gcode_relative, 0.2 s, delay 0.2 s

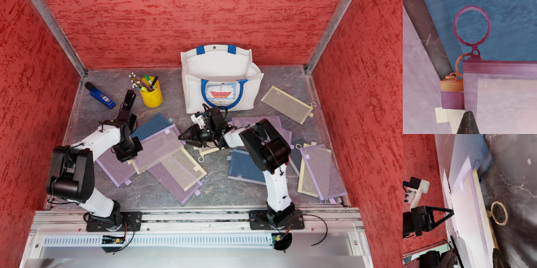R 325 51 45, 1 91 -40, 0 -40 -91, 38. L 259 259 25, 1 0 -100, 46 -89 1, 0. Camera -142 -30 982, 47 0 -88, -1 -100 -1

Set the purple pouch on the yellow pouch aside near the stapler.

T1 G91 G1 X1.1 Y-2.6 Z-2.9 A-0.2 B0.1 C-0.5 S17.0
